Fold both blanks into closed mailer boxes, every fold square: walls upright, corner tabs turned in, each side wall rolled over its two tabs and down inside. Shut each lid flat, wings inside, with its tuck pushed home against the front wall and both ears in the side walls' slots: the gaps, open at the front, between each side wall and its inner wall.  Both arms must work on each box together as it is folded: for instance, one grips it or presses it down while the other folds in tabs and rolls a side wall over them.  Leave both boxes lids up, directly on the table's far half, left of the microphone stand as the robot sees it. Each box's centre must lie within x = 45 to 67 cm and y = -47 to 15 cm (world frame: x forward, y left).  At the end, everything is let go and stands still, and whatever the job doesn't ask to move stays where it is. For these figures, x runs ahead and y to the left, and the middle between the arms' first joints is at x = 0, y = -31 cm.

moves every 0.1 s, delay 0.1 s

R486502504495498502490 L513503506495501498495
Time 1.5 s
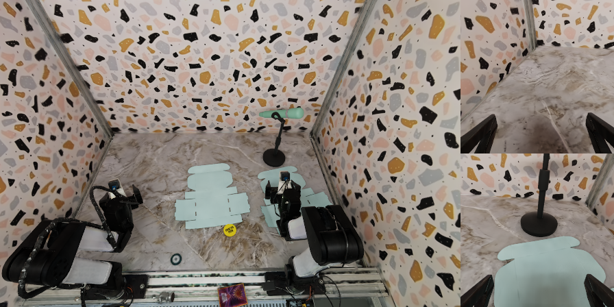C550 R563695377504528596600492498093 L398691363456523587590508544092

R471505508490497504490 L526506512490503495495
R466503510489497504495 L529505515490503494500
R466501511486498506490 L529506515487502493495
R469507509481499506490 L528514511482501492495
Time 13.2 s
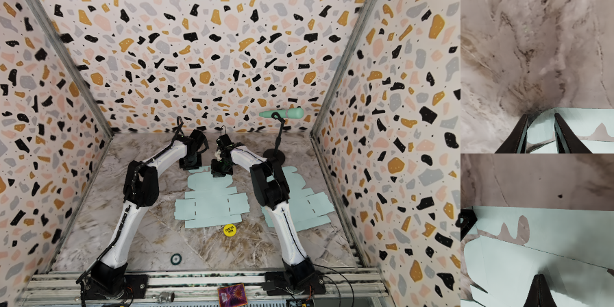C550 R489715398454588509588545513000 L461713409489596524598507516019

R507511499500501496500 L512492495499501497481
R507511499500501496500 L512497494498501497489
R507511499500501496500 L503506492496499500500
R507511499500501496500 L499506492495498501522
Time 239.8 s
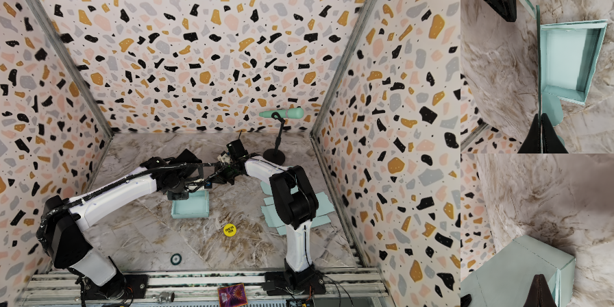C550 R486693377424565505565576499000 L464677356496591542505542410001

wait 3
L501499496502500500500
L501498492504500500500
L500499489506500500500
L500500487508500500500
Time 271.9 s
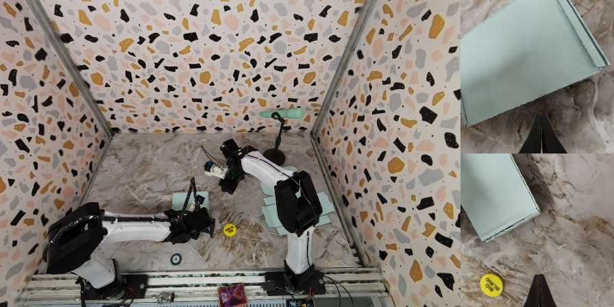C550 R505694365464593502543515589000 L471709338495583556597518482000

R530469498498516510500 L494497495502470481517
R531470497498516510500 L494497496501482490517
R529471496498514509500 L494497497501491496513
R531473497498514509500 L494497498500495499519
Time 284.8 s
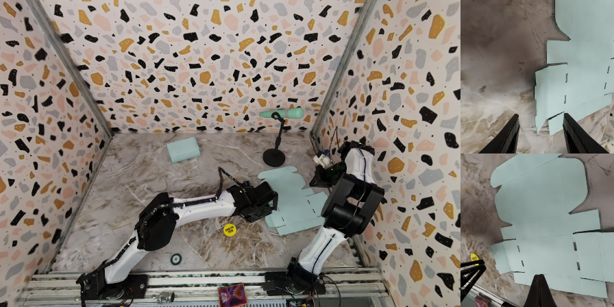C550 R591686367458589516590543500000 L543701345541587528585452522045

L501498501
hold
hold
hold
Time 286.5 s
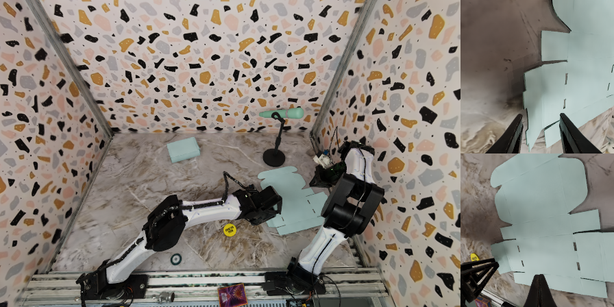C550 R591686367458589516590543500000 L549708345543586528584451522037

L502511502500499502486
L504510502501499501493
L503509502
L502507501501500502488
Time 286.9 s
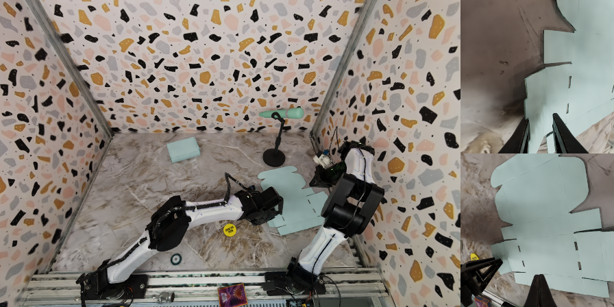C550 R591686367458589516590543500000 L550710345542586528584451523023

L502504501501500501488
L500502501501500501494
L498502500
L498502500
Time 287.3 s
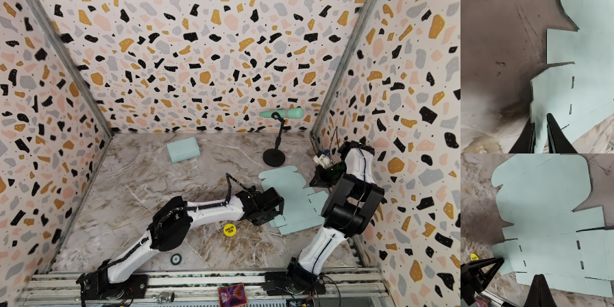C550 R591686367458589516590543500000 L551711346543586528584451523011

L498502500
L498503500501499502489
L499502500500499502489
L498503499
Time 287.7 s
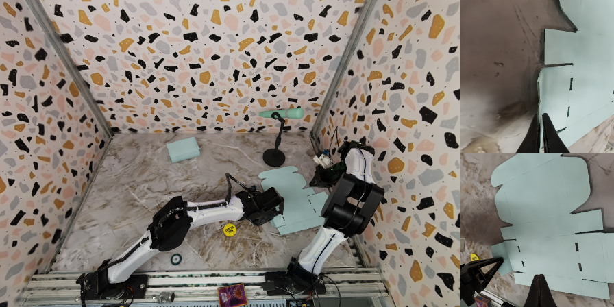C550 R591686367458589516590543500000 L552709346544585529583450522001

L494508499499500503500
L496505500
L496504500
L496504500
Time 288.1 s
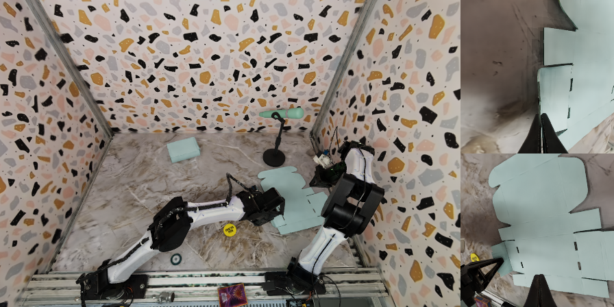C550 R591686367458589516590543500000 L551710346543586529584451523001

L497504500
L497504499
L497504499
L497504499
L497504499
L497503498
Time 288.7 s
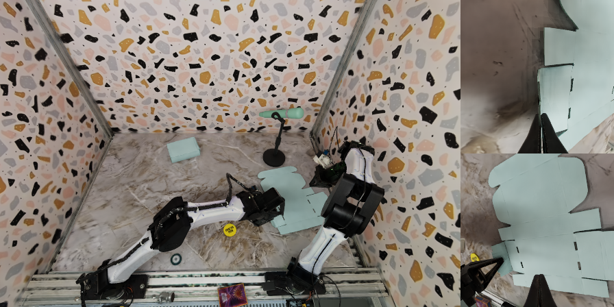C550 R591686367458589516590543500000 L551710346542586529584451523001

L497503499
L497503499
L498503499
L498503498
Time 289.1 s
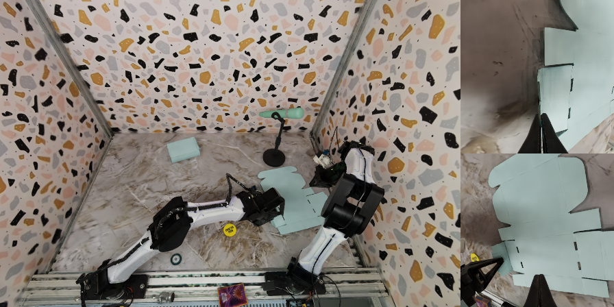C550 R591686367458589516590543500000 L551710346543586529584451523001

L498503499
L497503499
L498503499
L498503498
L496497496499498501500
L494491494498496501500
L488488486498494501500
L483483478498493500500
L481484474498492500500
L485485474499492499500
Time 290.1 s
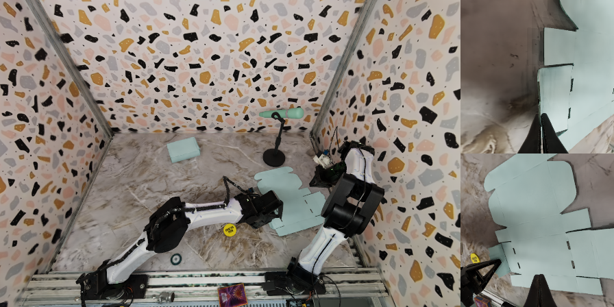C550 R591686367458589516590543500000 L546710341539587530584453527001

L490485478499492497500
L490486479500492496500
L489486481500492496500
L488486482500492496500
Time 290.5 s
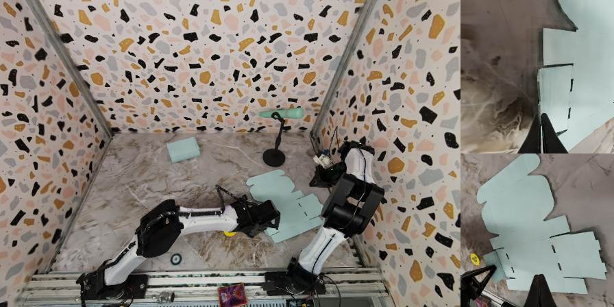C550 R591686367458589516590543500000 L541710335536587534582453534001

L491487487500492497500
L492488492500492497500
L490489498500493497500
L486490500500493498500
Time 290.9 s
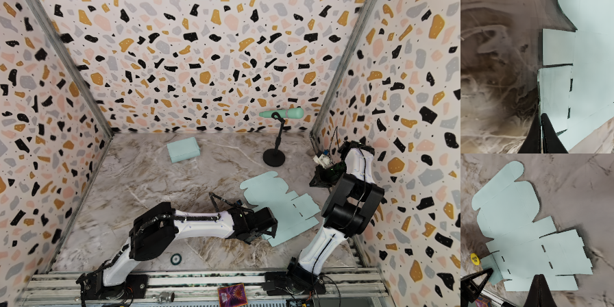C550 R591686367458589516590543500000 L537710332534587536579452539001

L479490510501493499500
L475490518501494499500
L473491527501494500500
L473491535501495500500
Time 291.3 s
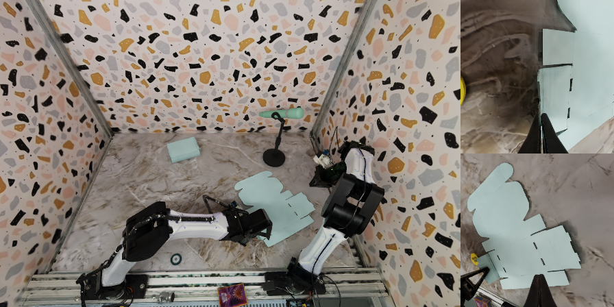C550 R591686367458589516590543500000 L531710333533587538578453541001

L475492539502497500500
L477492539
L478492537501501499500
L478492536501503499500
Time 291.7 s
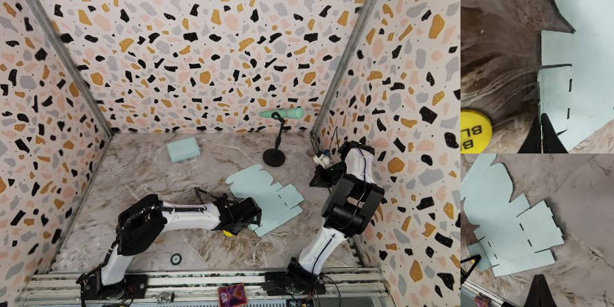C550 R591686367458589516590543500000 L523710344530587539577453543001

L477492534501504499500
L477492532501505499500
L477492530501506498500
L500500500500500500500
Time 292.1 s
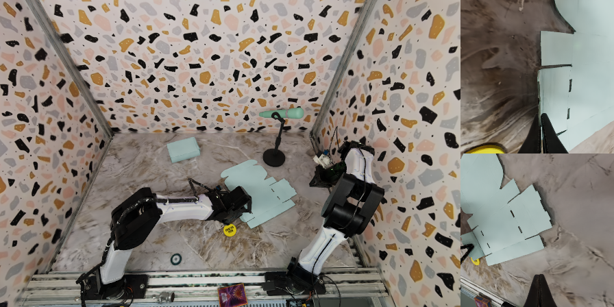C550 R591686367458589516590543500000 L518710350531587539578454542001

L500500500
L510500492
L509499493
L510500494
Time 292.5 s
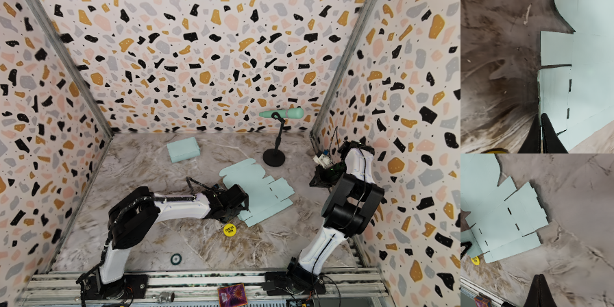C550 R591686367458589516590543500000 L515710351529587540578454542001

L509500495
L509500496
L510500496
L510500496
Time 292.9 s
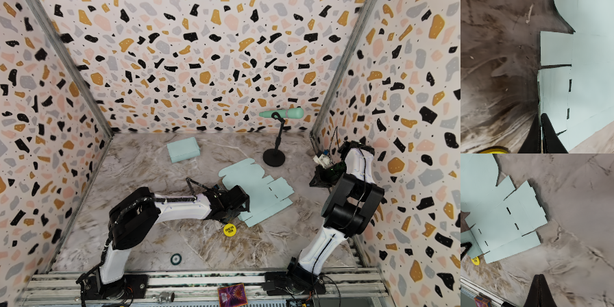C550 R591686367458589516590543500000 L515710351528587540578455543001

L509500496
L508500496
L507500497
L507500497
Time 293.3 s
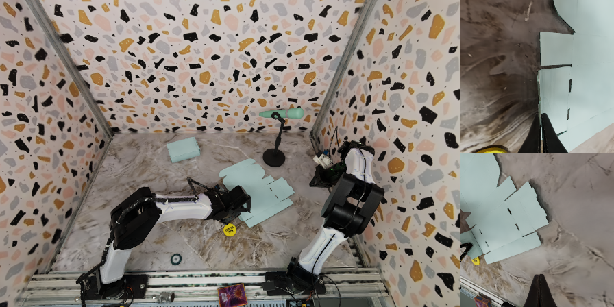C550 R591686367458589516590543500000 L516710351528587540578455543001

L507500497
L506500498
L505500499
L504500499
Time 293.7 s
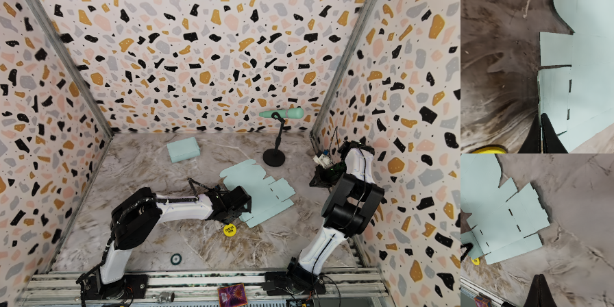C550 R591686367458589516590543500000 L517710350528587540578455543001

L503500500
L503499500
L503499500
L503493501500502497500
L502487502500503495500
L500485507500505495500
L497484512500506496500
L489484525501506496500
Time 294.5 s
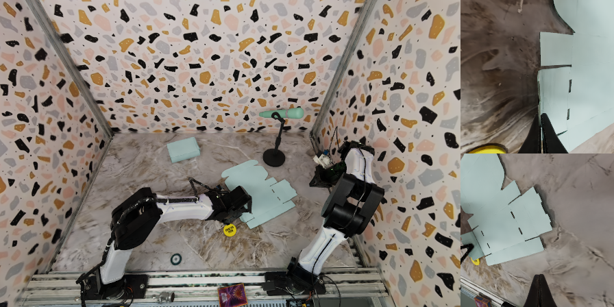C550 R591686367458589516590543500000 L518710350530588537580455540001

L482485537501505496500
L481485536502502497500
L476485535503502498500
L474485530504503499500
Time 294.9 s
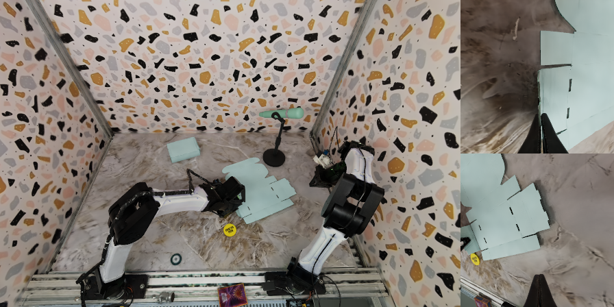C550 R591686367458589516590543500000 L514710357535588532581455537001

L469482524504504498500
L460480523505503499500
L455479518505501499500
L455478514505501500500
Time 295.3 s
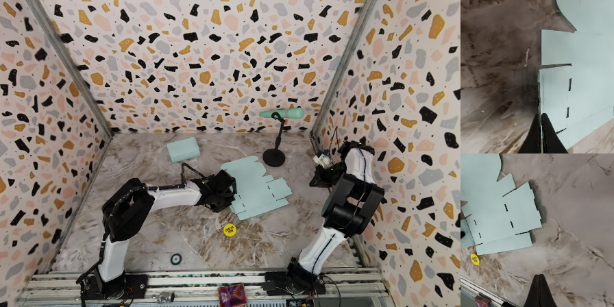C550 R591686367458589516590543500000 L506710361538588529583454532001

L460478509505501499500
L463478508505501499500
L465479507506501498500
L465479507506501498500
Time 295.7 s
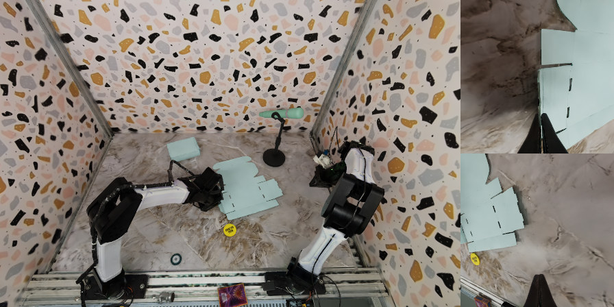C550 R591686367458589516590543500000 L496710360539589526584455529001

L465479506507501498500
L466479506507500498500
L467479506507500498500
L467480506507500498500
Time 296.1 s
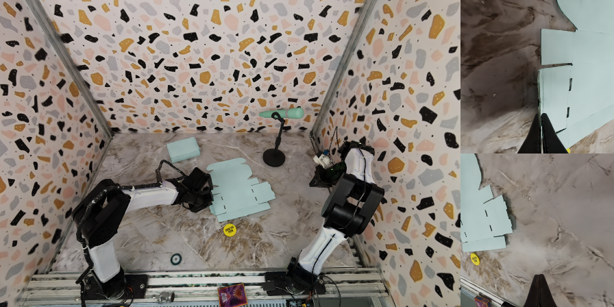C550 R591686367458589516590543500000 L487710358539589524585455526001

L467480506507500498500
L467480505507500498500
L466480505508501499500
L466480505508501499500
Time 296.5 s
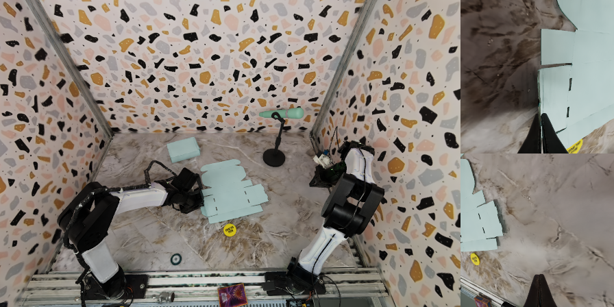C550 R591686367458589516590543500000 L478710356540589523586455525001

R485496501 L468480505508501499500
R471493502 L472480506508501498500
R458489503 L475481507508501498500
R466487501 L481480508508500498500
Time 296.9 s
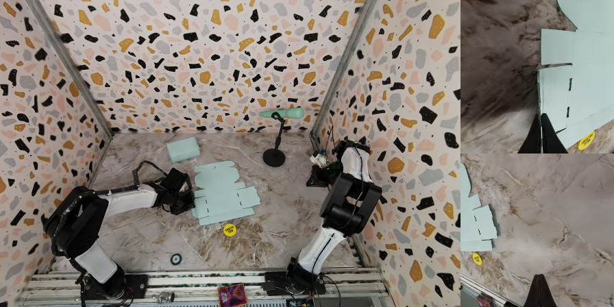C550 R584686367457589512590543502000 L469710355541589522586455523001

R468488502503503499500 L481481508508500498500
R466493503503504499500 L479481508508500498500
R460497504502504500500 L475482508508500498500
R468497505503503500500 L480482509508500499500
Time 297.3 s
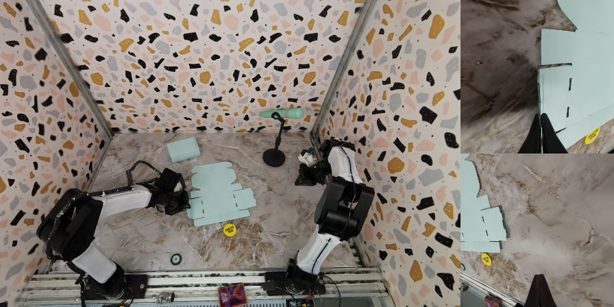C550 R572685367457590511590543502000 L464710354542589521586454521001

R470496507504505500500 L480483508508500499500
R468496507504505500500 L479483508508501499500
R463496507504505500500 L475484508508501499500
R457496508504503500500 L474484508508501499500
